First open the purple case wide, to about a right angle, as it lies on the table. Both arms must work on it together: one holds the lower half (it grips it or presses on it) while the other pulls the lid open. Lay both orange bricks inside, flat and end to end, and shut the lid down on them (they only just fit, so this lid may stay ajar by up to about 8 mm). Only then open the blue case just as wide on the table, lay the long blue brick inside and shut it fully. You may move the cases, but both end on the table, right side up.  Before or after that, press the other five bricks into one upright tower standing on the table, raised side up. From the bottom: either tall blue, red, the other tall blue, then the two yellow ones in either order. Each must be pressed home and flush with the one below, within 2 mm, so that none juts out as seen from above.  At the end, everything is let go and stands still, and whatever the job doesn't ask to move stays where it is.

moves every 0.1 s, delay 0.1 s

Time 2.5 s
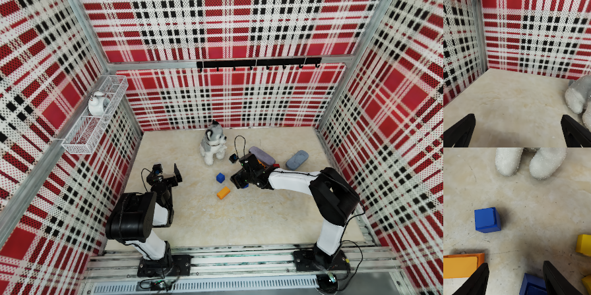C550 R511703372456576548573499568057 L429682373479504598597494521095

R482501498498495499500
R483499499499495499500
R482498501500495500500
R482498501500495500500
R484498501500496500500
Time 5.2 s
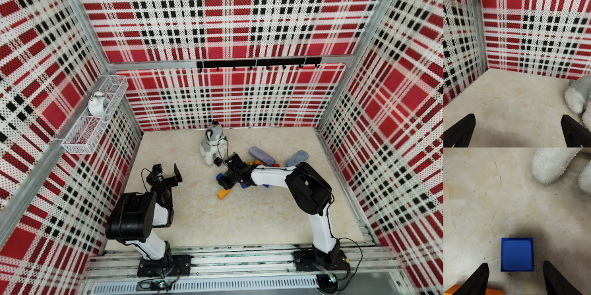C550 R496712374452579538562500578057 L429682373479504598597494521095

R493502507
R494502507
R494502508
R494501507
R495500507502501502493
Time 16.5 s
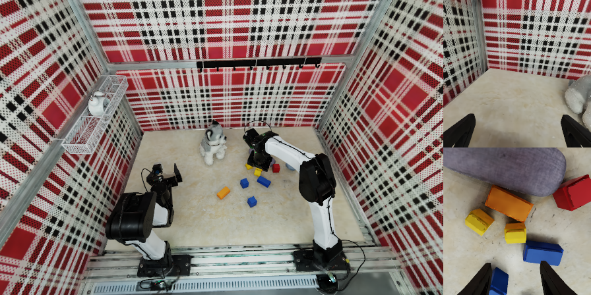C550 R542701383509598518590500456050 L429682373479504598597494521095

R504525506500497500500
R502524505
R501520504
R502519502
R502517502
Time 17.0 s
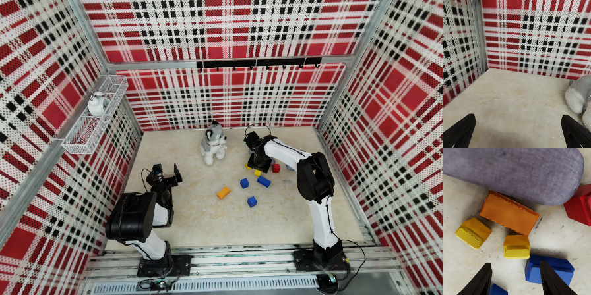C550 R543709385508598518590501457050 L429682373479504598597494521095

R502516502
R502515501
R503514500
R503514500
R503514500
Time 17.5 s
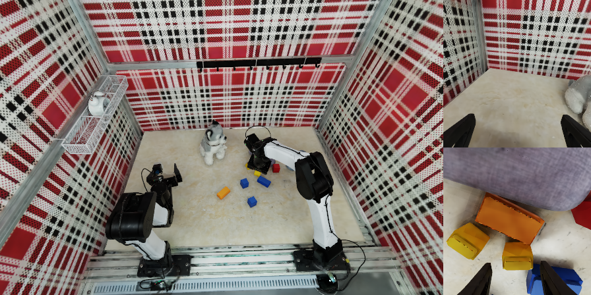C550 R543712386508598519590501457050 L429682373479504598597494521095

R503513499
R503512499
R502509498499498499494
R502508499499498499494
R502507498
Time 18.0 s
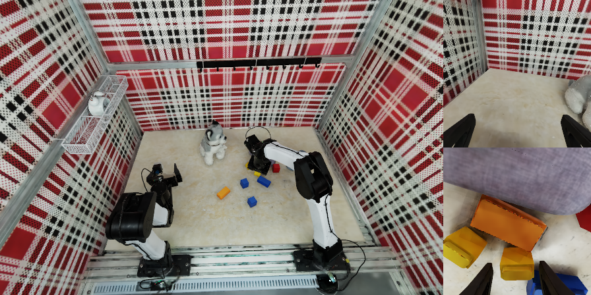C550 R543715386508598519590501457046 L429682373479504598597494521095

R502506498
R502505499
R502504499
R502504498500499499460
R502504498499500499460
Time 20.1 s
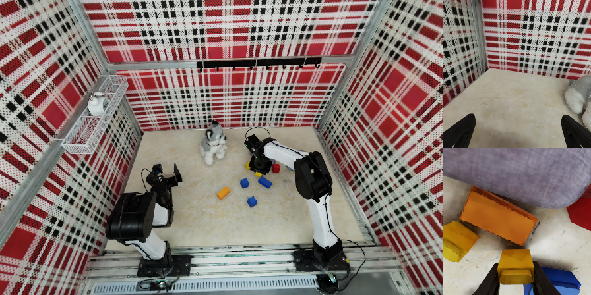C550 R544712385510598515591497459031 L429682373479504598597494521095

R490462508501485502490
R489473508500480502490
R488481507499478502490
R487489508499476501490
R487494508499475501490
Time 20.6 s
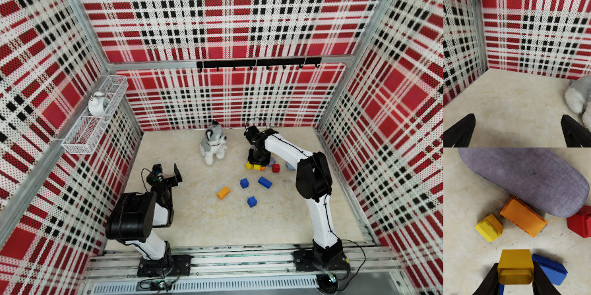C550 R541702389505598518597499478031 L429682373479504598597494521095

R486495509499474501490
R485493510500473501490
R484493512501473501490
R484494512501472501490
R485496511502474502490
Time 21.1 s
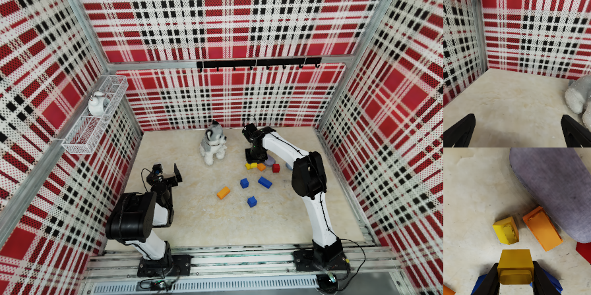C550 R536703392499599517600500509031 L429682373479504598597494521095

R486496509502477502490
R488496508502481502490
R489493510503487502490
R491495509503490502490
R494497507503492502490
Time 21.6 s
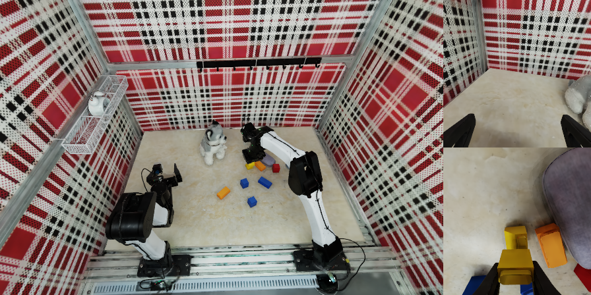C550 R533705395495599516595499532031 L429682373479504598597494521095

R494499507502493502490
R495501507502494502490
R495501506502496502490
R495498505502498503490
R495496504502499503490
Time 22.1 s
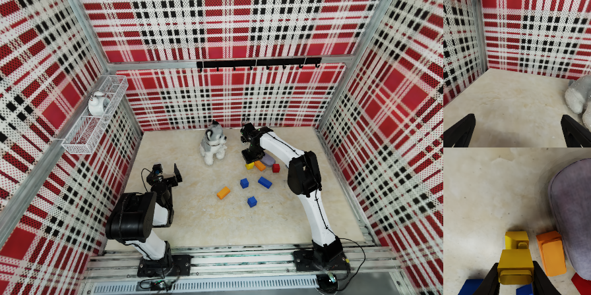C550 R532706396494598517592499539031 L429682373479504598597494521095

R496497502
R497496501
R497496501
R497495501
R498495501
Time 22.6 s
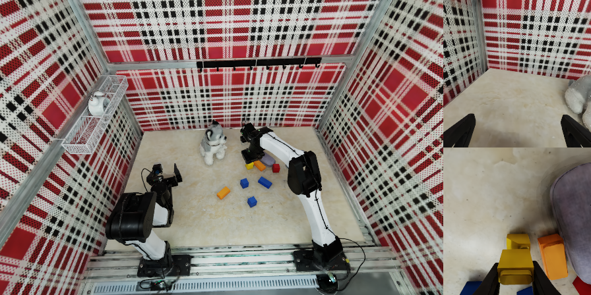C550 R532707396493598517592500540031 L429682373479504598597494521095

R499495501
R499495501
R500495501
R500496501
R500496501
R500496501
R499496501
R500496501
R500496501
R500496501
R500496501
R499496501
R499496501
R499496501
R500497500
R500498500
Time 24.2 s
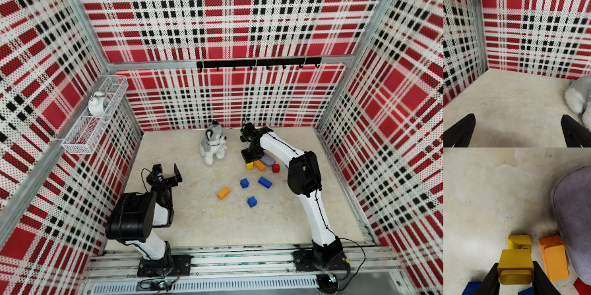C550 R531706397492598518592501540031 L429682373479504598597494521095

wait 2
R501500501
R503503503500501500490
R503503503
R502503502
R501503502
R500503501
R500503501
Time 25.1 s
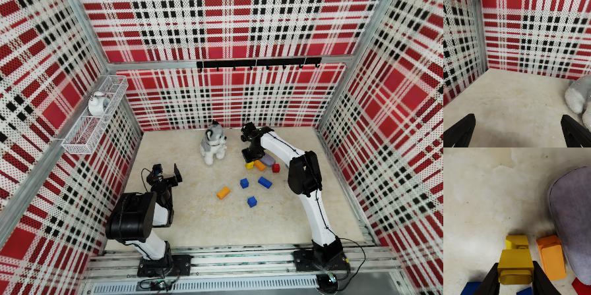C550 R532706397492598518592501539031 L429682373479504598597494521095

R500503501
R500503501
R500503501
R500503501
R500503501
R500503500
R500503500
R500503499
R500503499
R500503499
R500503499
R500503499
R500503499
R500503499
R500503499
R500503499
R500503499
R500503499
R500503499
R500503499
R501502499
R501500499
R501497499
R501500499499501500490
R500503499
R500503499
R500503499
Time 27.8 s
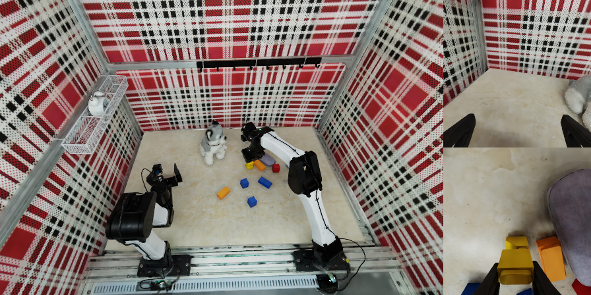C550 R532706398492598519592501539031 L429682373479504598597494521095

R501503499
R500503499
R500503499
R500503499
R500503499
R500502499
R500502499
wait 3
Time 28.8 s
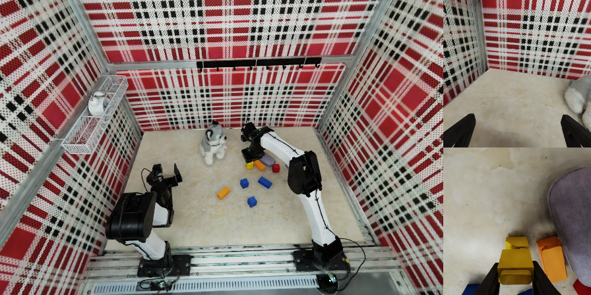C550 R532707398492598518592501538031 L429682373479504598597494521095

hold
R501502500
R501504500
R501506500
R500506501
R502512497498501499490
R504518492495501497490
R506524487492501496490
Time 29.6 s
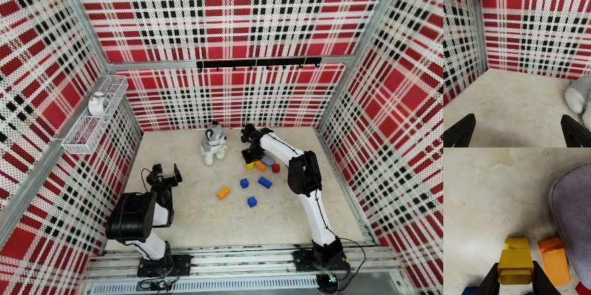C550 R532708397492598518593501538031 L429682373479504598597494521095

R509531483489500494490
R513543475485500492490
R517554467480500490490
R516553468481500490490
R516553468481500490490
R511538478487500493490
R507523489493500496490
R503510496497500498490
R500497503501500500490
R500493501
R500489501
R496486499
R492483499
R493485500
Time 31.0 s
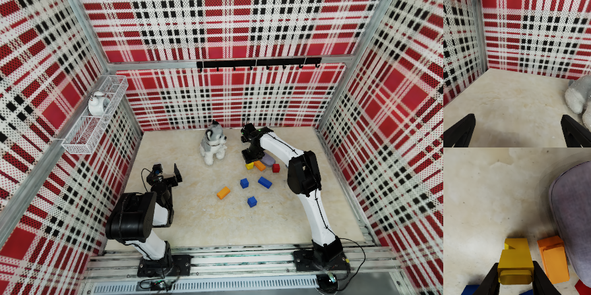C550 R532707397492598517593501537031 L429682373479504598597494521095

R495489500
R496493499
R496494499
R496494500
R496494501
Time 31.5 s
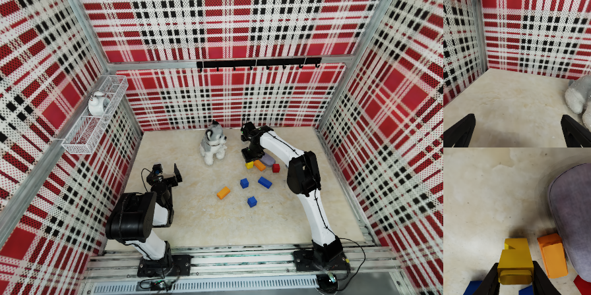C550 R532706397492598516593501536031 L429682373479504598597494521095

R496494501
R498495501
R499497501
hold
hold
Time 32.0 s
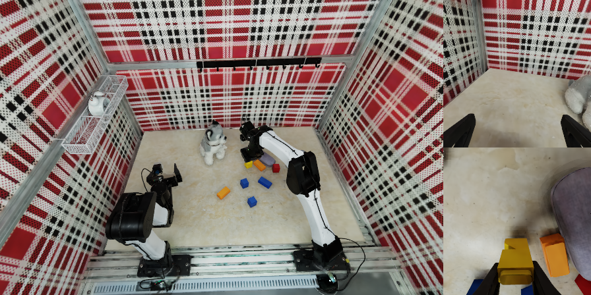C550 R530704397492598517593501537031 L429682373479504598597494521095

hold
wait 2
R499485494501501500490
R498469488502501501490
R495457473503502501490
R492445462505503502490
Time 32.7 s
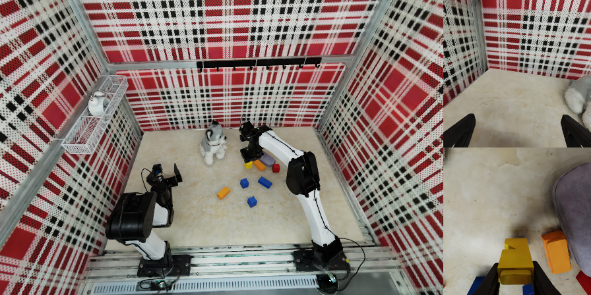C550 R530704395492599516593501537031 L429682373479504598597494521095

R489449454506503503490
R489462457507503504490
R491480465506503503490
R495492481505504502490
R498498489504503501490
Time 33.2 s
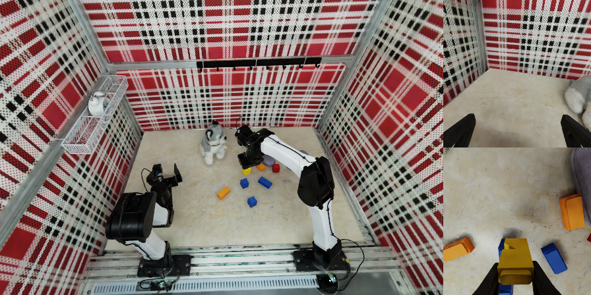C550 R525692377491598518593502537031 L429682373479504598597494521095

R500498492503503501490
R502496491503502501490
R501492491504501501490
R501490493504501501490
R501490494504500501490
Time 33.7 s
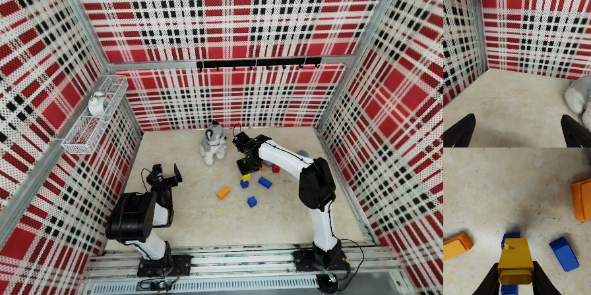C550 R524697372493599515594501535031 L429682373479504598597494521095

R501491495504500501490
R502492493503500501490
R502492493504500501490
R502491495503500501490
R503491496503500501490
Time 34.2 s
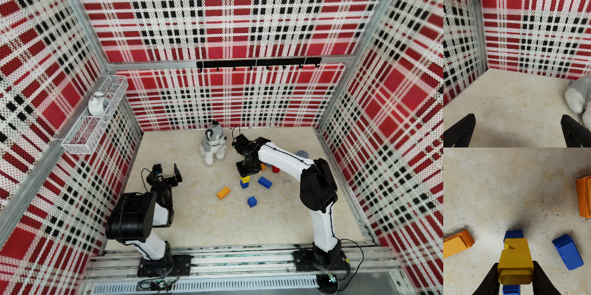C550 R524698370493599516594501535031 L429682373479504598597494521095

R503491498
R503491498
R503491498
R503491498
R503491498
R501492500
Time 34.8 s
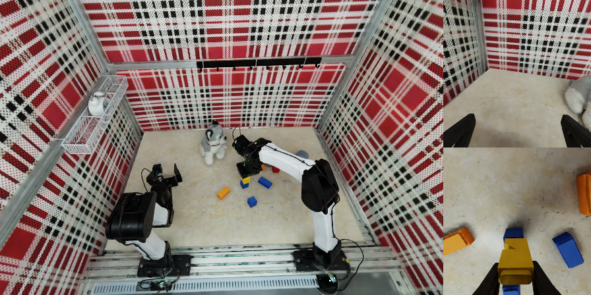C550 R524697369493598516594501535031 L429682373479504598597494521095

R500495501
hold
hold
hold
hold
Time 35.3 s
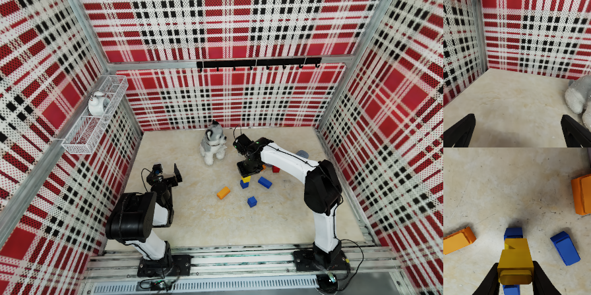C550 R524695369492598518594501535031 L429682373479504598597494521095

R499504499
R498507498500499500490
R496509497500498499490
R497506499
R497502501
R499502502
R500502501
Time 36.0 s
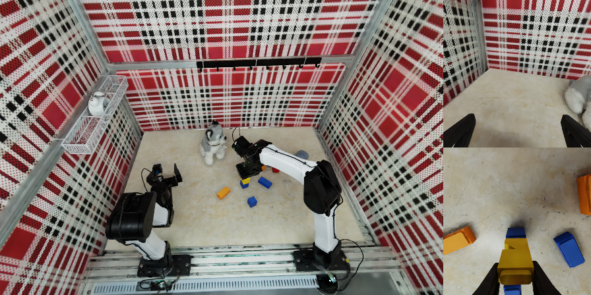C550 R524697368492598518593501536031 L429682373479504598597494521095

R500502501
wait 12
R500504500
R500506501
R500507500
R500508500
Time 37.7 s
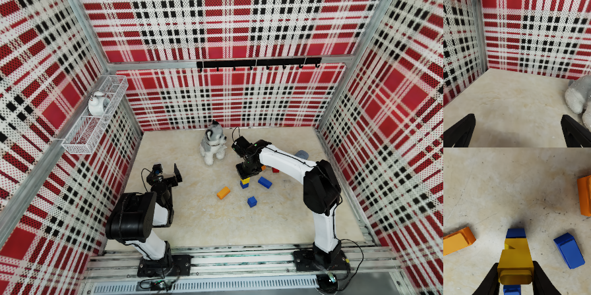C550 R523697369492598519593500537031 L429682373479504598597494521095

R504514495497500498490
R507521490494500496490
R511528485490500494490
R515536480487500492490
R520547472483500489490
R525557463478500485490
R525556464479500486490
R525556465479500486490
R518542475485500490490
R509526486491500495490
R505515492495500497490
R500503499500500500490
R501499498
R502495498
R506492500
R510489501
R508490502
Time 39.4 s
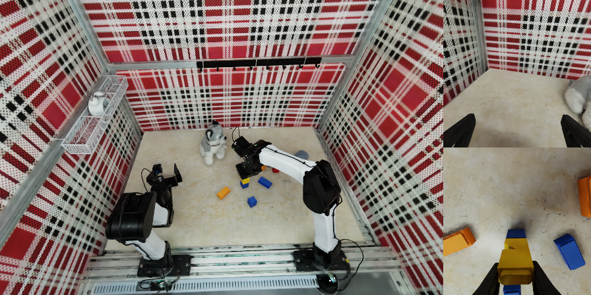C550 R523697369492598519593500537031 L429682373479504598597494521095

R506491501
R504491501
R502492500
R501492500
R501492501
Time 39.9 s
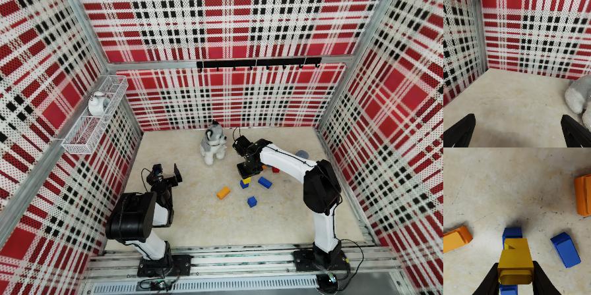C550 R525697369493598518593499538031 L429682373479504598597494521095

R501492501
R500492501
R500494500
R499495499
R499495499
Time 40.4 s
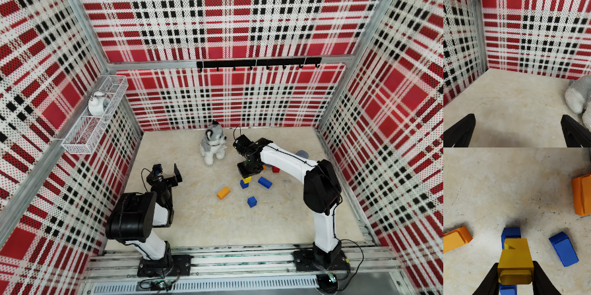C550 R525696369493598518593499537031 L429682373479504598597494521095

R499495499
R499496499
R499498499
hold
hold
